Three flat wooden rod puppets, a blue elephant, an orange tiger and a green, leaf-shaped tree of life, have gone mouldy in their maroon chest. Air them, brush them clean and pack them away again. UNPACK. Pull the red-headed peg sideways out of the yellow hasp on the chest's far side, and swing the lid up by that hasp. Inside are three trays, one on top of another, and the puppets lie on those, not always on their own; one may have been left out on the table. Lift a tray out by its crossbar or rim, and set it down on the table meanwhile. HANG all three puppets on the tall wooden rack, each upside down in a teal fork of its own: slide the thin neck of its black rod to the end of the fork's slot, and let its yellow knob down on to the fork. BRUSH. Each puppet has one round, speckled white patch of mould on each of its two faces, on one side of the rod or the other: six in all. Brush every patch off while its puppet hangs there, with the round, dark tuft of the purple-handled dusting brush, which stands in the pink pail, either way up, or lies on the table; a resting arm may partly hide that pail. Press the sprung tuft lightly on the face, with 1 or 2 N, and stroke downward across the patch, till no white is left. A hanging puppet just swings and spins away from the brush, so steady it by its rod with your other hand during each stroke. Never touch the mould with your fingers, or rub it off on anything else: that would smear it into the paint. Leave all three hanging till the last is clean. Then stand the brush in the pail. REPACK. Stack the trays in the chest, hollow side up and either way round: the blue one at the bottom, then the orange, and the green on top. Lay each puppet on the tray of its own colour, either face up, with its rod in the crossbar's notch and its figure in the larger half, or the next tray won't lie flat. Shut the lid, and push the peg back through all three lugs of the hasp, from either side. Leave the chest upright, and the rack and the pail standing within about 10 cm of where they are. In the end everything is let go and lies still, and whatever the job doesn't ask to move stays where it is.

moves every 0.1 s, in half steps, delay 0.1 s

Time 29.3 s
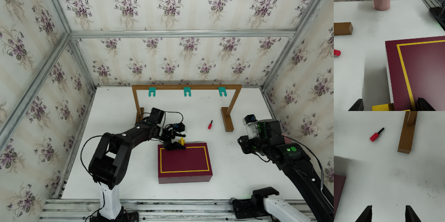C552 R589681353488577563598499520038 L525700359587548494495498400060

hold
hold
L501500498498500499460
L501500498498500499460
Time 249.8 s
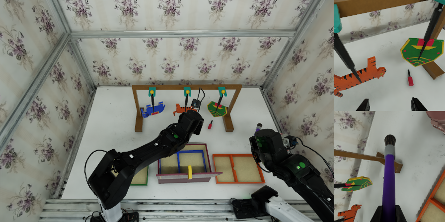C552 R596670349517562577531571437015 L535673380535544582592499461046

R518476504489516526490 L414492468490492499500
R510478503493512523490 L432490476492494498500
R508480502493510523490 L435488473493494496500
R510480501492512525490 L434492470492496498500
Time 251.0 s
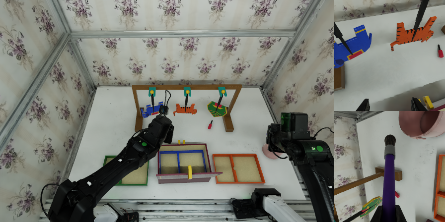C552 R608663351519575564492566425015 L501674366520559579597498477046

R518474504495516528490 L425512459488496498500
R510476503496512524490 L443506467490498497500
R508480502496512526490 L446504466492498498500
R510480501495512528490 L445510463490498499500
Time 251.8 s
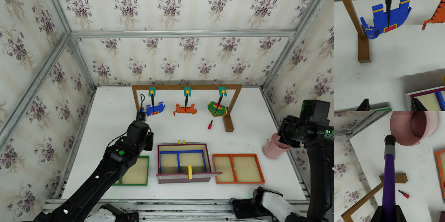C552 R617658353515583554466556424015 L479676356511567573599497488046

R518474502496518530490 L431518454487498500500
R510478503498512525490 L451510463492500499500
R508482501498512527490 L453512462491502501500
R511482499497512528490 L450516459491502501500
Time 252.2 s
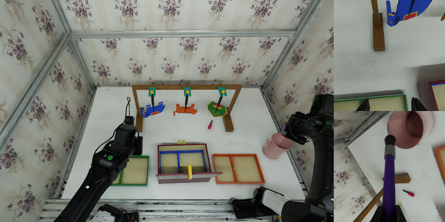C552 R622656354512585551454550427015 L468678350506571570600497495046

R518480502496516530490 L439520455489498503500
R510482503498512527490 L453514462491500501500
R504486501498510525490 L467512466493504502500
R501486498499508523490 L474514471494504500500
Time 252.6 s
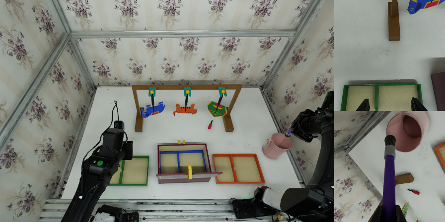C552 R627654355508588547443543430015 L458679344500575567600499502046

R503486499499508523490 L473514472494504500500
R500486500500508521490 L480508479496504501500
R497488501500506519490 L487508483498506499500
R496488501501504517490 L492506487498506499500
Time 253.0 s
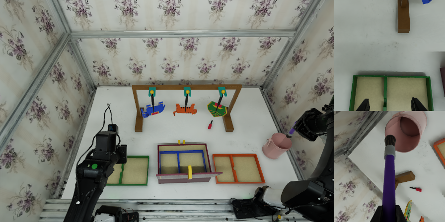C552 R630653355505589546437539432015 L452681340497577563600500505046

R496488501501504515490 L491504489501506498500
R495490503501504515490 L493504489501506498500
R495490503501504515490 L494502492501506498500
R495490503501504515490 L494504492501506498500
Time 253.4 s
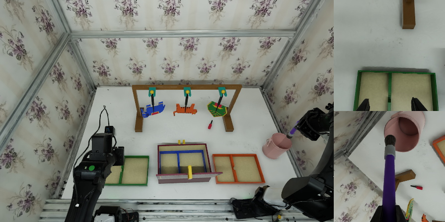C552 R631652355503589545435536433015 L450682338495579562600501507046

R495490503502504513490 L497502495501506498500
R491490501501502511490 L503500499503508499500
R489490501501502509490 L508500501504508499500
R489490501501502509490 L508498502505508497500
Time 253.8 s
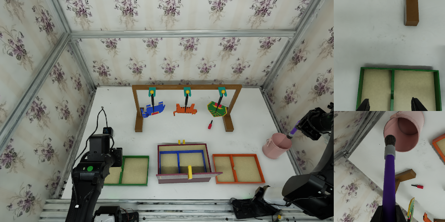C552 R632652355502589545433534434015 L448682337495580560600501507046

R491492501501502509490 L508498502505508497500
R491494501502500507490 L508498502505508497500
R493498502502500507490 L507498504505506497500
L504496506
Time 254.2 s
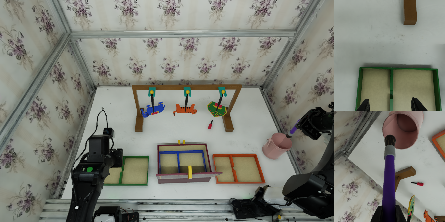C552 R631651355500589545432533435015 L449683336497579561600501505046

L502494507
L500496506
L499498504
hold
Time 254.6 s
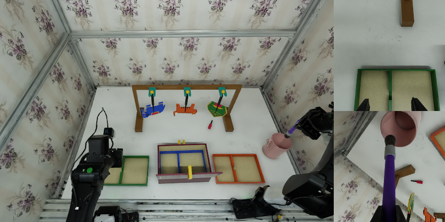C552 R630651355498589546431532435015 L449682337498579562600500503046

hold
hold
R501522498
R499544496
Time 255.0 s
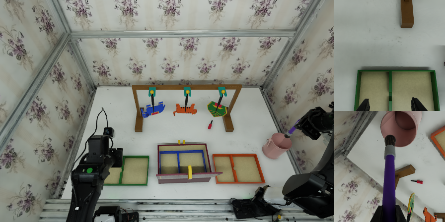C552 R631651355498589546431532435015 L449682337498578562600500503046

R499566496499500497490
R500568500
R508564509504500493490
R515566513507500492490
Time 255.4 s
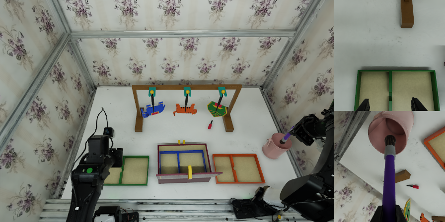C552 R629662353496590543430528434015 L449682337498578562600500504046

R518568516507500492490
R519568519507500492490
R519562519507498492490
R520552517507498490490
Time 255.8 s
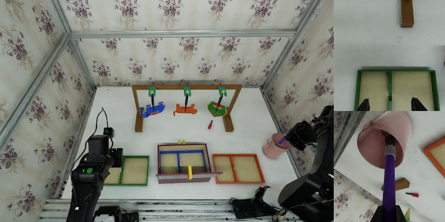C552 R630674354496590542429527435015 L449682337498578562600500504046

R517542514507498490490
R513526513507498492490
R510520509507498492490
R510520507506498494490
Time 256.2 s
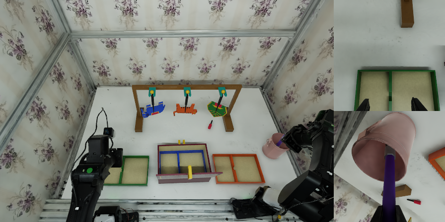C552 R632680356497590544430529435015 L449682337498578562600500504046

R507526504504498495490
R505524504504498495490
R503522503504496495490
R503522503502496494490
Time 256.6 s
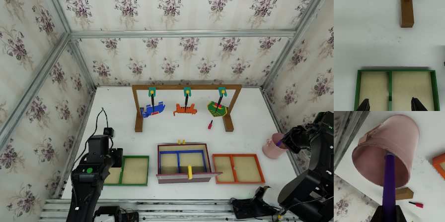C552 R633683356498589545430531436015 L449682337498578562600500504046

R503522503
R501518503
R500516500
R500512500
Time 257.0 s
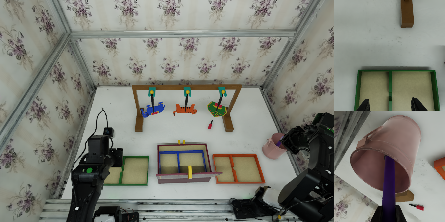C552 R633685357499589545430532436015 L449682337498578562600500504046

R500510500
R499510497
R499510497
R499508497
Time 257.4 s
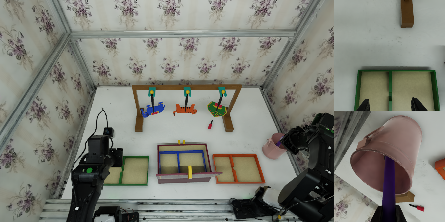C552 R633686357499589546430532436015 L449682337498578562600500504046

hold
hold
hold
hold
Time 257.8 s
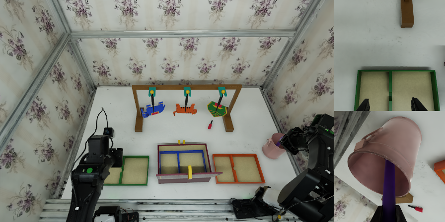C552 R633687357499589546431532435015 L449682337498578562600500504046

hold
hold
hold
R500500500499500502540
R500500500499500502540
